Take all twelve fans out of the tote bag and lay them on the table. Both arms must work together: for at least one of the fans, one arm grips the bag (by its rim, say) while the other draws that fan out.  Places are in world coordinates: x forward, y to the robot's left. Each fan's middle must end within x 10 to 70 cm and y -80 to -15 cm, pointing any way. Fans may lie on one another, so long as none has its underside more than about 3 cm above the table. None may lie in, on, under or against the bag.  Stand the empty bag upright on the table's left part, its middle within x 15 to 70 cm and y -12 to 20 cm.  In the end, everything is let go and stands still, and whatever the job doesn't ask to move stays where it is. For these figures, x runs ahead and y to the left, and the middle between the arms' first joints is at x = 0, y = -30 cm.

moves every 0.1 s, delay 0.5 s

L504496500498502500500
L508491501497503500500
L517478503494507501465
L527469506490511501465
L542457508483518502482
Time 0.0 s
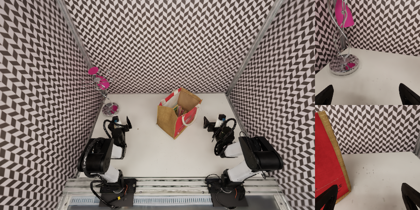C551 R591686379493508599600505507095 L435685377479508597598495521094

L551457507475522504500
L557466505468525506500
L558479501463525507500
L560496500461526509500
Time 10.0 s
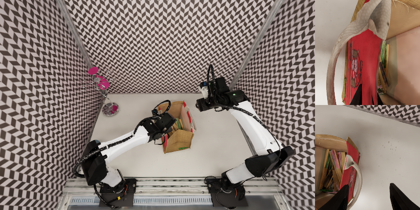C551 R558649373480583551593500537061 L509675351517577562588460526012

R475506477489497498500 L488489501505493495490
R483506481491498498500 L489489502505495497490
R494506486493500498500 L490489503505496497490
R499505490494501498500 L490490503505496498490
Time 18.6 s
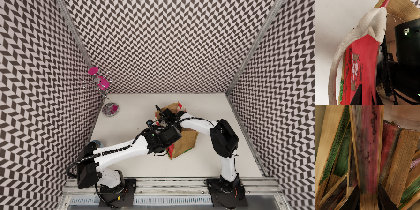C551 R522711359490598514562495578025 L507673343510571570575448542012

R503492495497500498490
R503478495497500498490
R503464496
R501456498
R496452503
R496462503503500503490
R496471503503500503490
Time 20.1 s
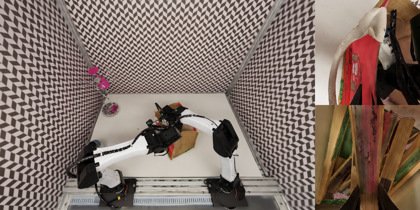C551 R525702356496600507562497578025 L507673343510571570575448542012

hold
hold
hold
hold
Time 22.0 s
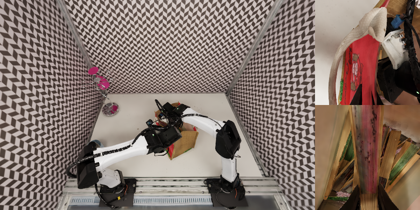C551 R522696358491599512564496577025 L507673343510571570575448542012

R496442513512517520490
R493427518514511520490
R493419523512507516490
R494413526511505513490
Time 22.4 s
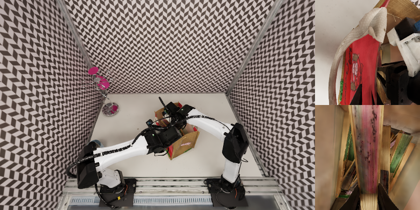C551 R524690356484597519580502560025 L507673343510571570575448542012

R500416520506503507490
R505428513
R518462510495502494490
R531489507493502490490
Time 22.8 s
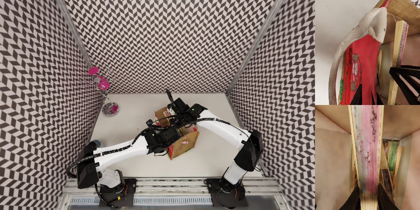C551 R522669359468588534585511551025 L507673343510571570575448542012

R557514509492503484490
R572520516495503483490
R583520523499503482490
R587513524503502483490
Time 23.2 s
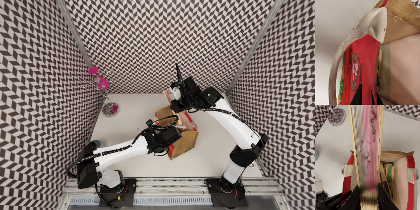C551 R520635367457577547585516551025 L507673343510571570575448542012

R582508524506501485490
R577509526506501486490
R555528529501504489490
R537545533496508492490
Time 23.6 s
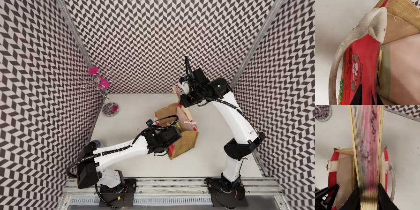C551 R541640371472586543590507544025 L507673343510571570575448542012

R518568534489513495490
R507583537485517498490
R504596540482522499490
R504601540481526500490
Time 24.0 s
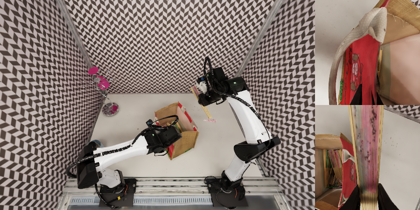C551 R567644377486588545592495538025 L507673343510571570575448542012

R506596536483526500490
R507591532486524499490
R507580524491518499490
R506573518495513499490
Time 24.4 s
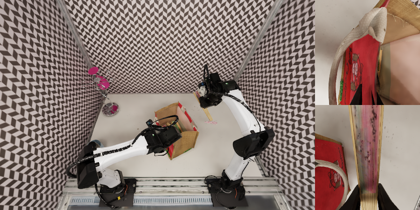C551 R569667384493595530596497529025 L507673343510571570575448542012

R506558513498508499490
R506549511500505499490
R506540510501504499490
R506536507500503499490
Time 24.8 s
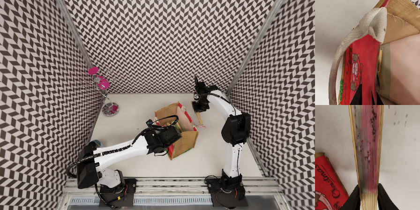C551 R569696393498599513600501508025 L507673343510571570575448542012

R506531506500503499490
R507527505499503499490
R507522503498503499490
R507519502497503498490
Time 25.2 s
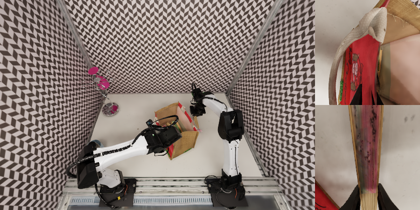C551 R569709394499599513600501504025 L507673343510571570575448542012

R508518500497503498490
R508517499497503498490
R507516499497502498490
R508516498496502498490
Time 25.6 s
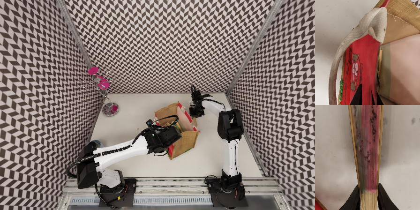C551 R569713396498599515600501504025 L507673343510571570575448542012

R507515498496502498490
R506510499498502498490
R503502500
hold
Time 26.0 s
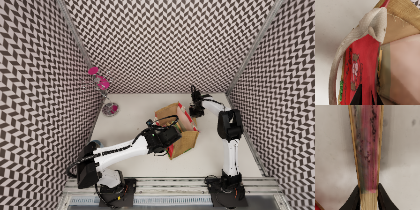C551 R569714396498599515600501503025 L507673343510571570575448542012

hold
hold
hold
R500499499500499500514
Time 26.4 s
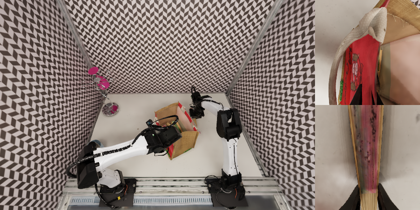C551 R571718396500599513600500501025 L507673343510571570575448542012

R499499499500499501514
R499494499500499501512
R499488500
R500469497
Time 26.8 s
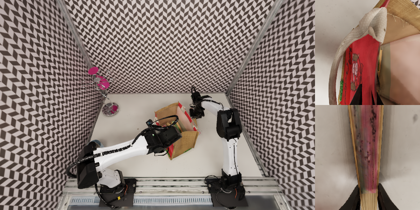C551 R571718396500599513600500501025 L507673343510571570575448542012

R500450495503498501500
R502423489508495501500
R504401481513493502500
R506391475516490502500
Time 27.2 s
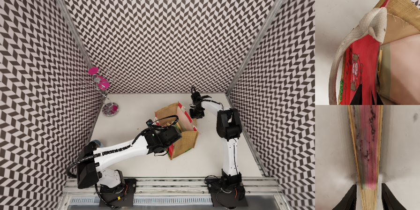C551 R571718396501599512600499501037 L507673343510571570575448542012

R508396468515489501500
R510406463513488500500
R510411461511488499500
R506410462512487500500
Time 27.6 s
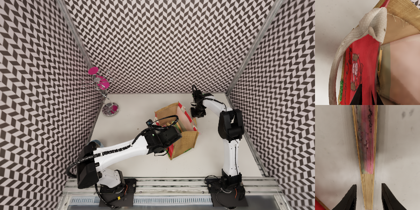C551 R572703393500599516600500503037 L507673343510571570575448542012

R501408462513487501500
R478430458509486502500
R457454455503485503500
R436482455497484504500
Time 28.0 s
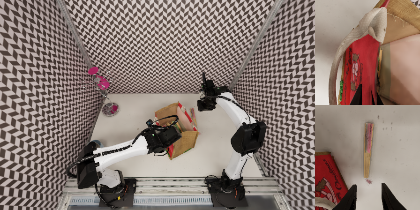C551 R574671384496595532599500512037 L507673343510571570575448542012

R429496458495486505500
R426500460495489506500
R423500462495490507500
R429509467493492505500
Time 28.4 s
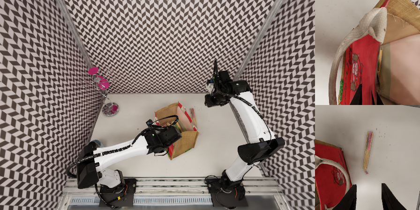C551 R570646374491589544597499524037 L507673343510571570575448542012

R436518474492494503500
R460539484489498498500
R477554492488500495500
R493569499488499492500
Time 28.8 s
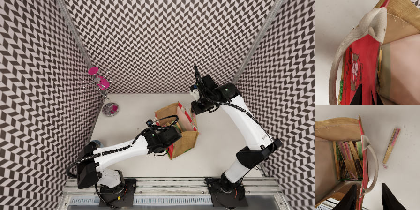C551 R545647360480591535591504542037 L507673343510571570575448542012

R497575505489497491500
R498571512494490494500
R499565518499485497500
R499556521502480499500
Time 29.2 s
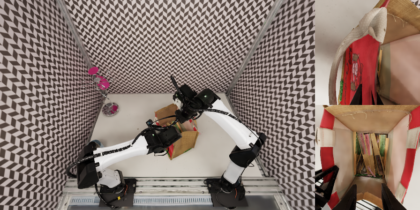C551 R530658352481596523588506548037 L507673343510571570575448542012

R497549522504478501500
R494538520504480502500
R494529516504483502500
R493515512504488503500
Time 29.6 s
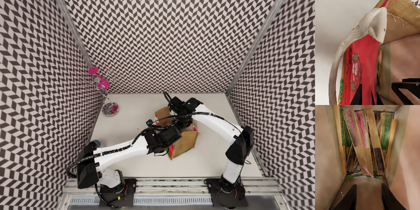C551 R532684352494599510586500551037 L507673343510571570575448542012

R493506508503492503500
R494501505502495502500
R496500503501497502500
R497501502
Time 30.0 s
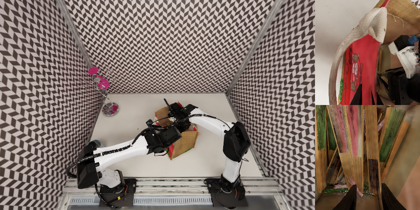C551 R534698356495599510576498565037 L507673343510571570575448542012

R497501501
R498501500
hold
hold
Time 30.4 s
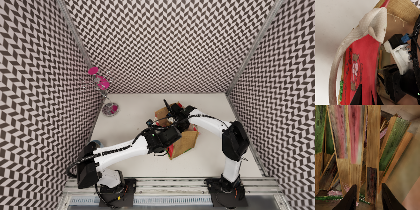C551 R533700358493599512573497568037 L507673343510571570575448542012

hold
hold
R502503499501501497500
R504505498503502495500
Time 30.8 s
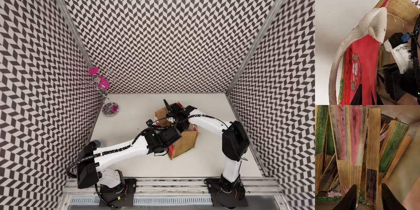C551 R533700359492599513572497569037 L507673343510571570575448542012

R509509497509504489500
R514512497515506483500
R512508499516506484500
R510500504517506487500
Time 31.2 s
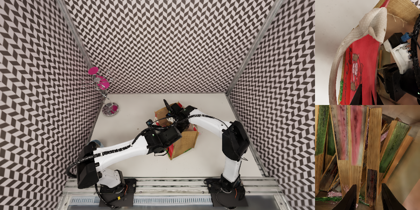C551 R532700359492599513572497570037 L507673343510571570575448542012

R507493510514506493500
R505491510511505496500
R502490507508504499500
R501490504506503499500
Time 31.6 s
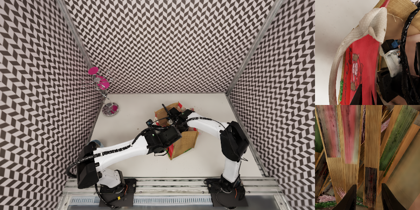C551 R536706355505598517571484568037 L507673343510571570575448542012

R500491503505502500500
R500491502505502500500
R500491502504501500500
R500492501503501500500
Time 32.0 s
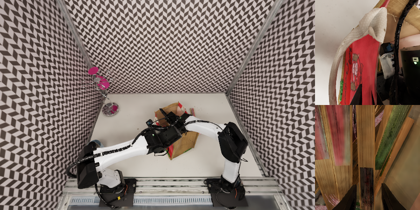C551 R537707357511596525573475564037 L507673343510571570575448542012

R500494501
R500496501
R500498500
hold
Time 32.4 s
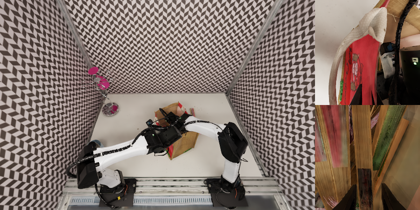C551 R537706357513595527573473562037 L507673343510571570575448542012

hold
R500502500
R500506500
R499515500
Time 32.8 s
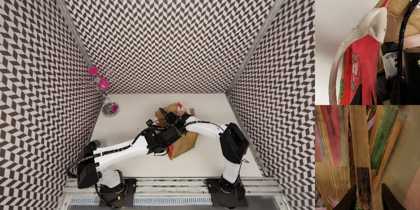C551 R538705357513595529574471561037 L507673343510571570575448542012

R500525500
R500527500
R499525501
R497519502
R498517501
R500516500
R501516499498499498500
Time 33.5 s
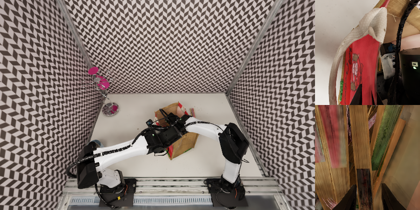C551 R538708357513595529574471561037 L507673343510571570575448542012

R502516498497499498500
R502514498497499498500
R501507499
hold
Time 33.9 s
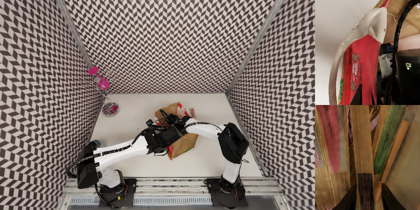C551 R537709358511594531574472561037 L507673343510571570575448542012

hold
hold
R500500499500500500462
R500501499500500500462
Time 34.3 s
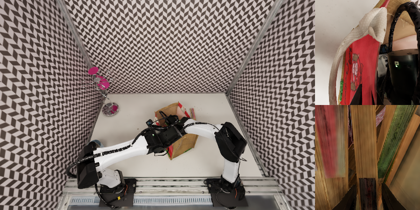C551 R538713357513595529574471561037 L507673343510571570575448542012

R500501499500500500474
R500501499500501500474
R500501499500500500474
hold
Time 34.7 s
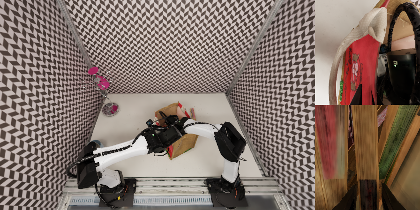C551 R537713357513595529573471562026 L507673343510571570575448542012

R500494499
R500488499
R500474500
R500460500
R498451501
R498449501
R500461499
R502474498
R502483498
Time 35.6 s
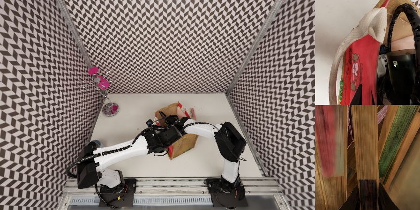C551 R538711357514595527573471562026 L507673343510571570575448542012

R500485499
R499485501
R498485502502500503490
R497485502502500503490
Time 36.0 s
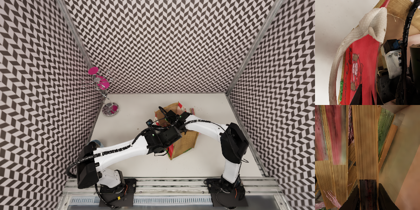C551 R537702358514595528573471562026 L507673343510571570575448542012

R497488502502500503490
R499494501
hold
R501502500
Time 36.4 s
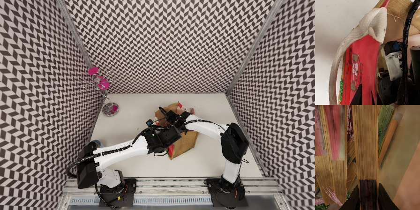C551 R538701357514595527573471562026 L507673343510571570575448542012

R500503500
R500502500
R500502500
R500502500
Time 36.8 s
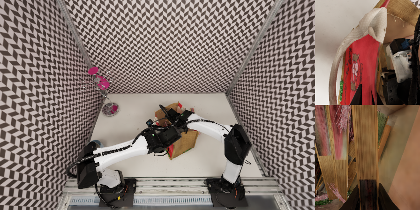C551 R537697357512595529573472562026 L507673343510571570575448542012

R500502500
R500502500
R500502500
R500502500
R500499499499501501490
R499495498499502502490
R494490495497505508490
R490484493496509514490
R484478491495513523490
R481473489494516529490
R477460492499514532490
R474452493503511532490
R474439499508507528490
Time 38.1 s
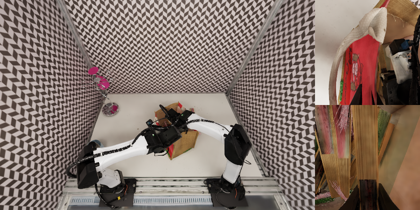C551 R536697356508596526576477561026 L507673343510571570575448542012

R475428507512504525490
R479421514512502519490
R483415517511501515490
R492415513507501509490
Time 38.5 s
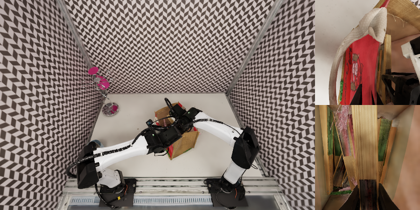C551 R532686354486596525586500551026 L507673343510571570575448542012

R499422508502501504490
R514450508498501497490
R528475508495501493490
R553501513495502487490
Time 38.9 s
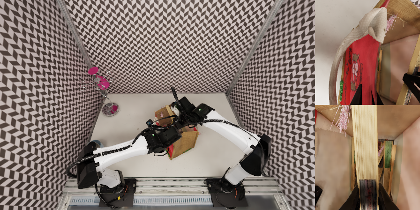C551 R525662358466586538586512549026 L507673343510571570575448542012

R568512521497502485490
R575515527500502484490
R575511528503500485490
R572508527505499487490
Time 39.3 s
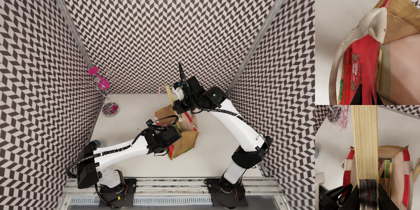C551 R526636363461580545586514549026 L507673343510571570575448542012

R571508528506499488490
R556527527501504491490
R540546528496507494490
R524568526490512497490
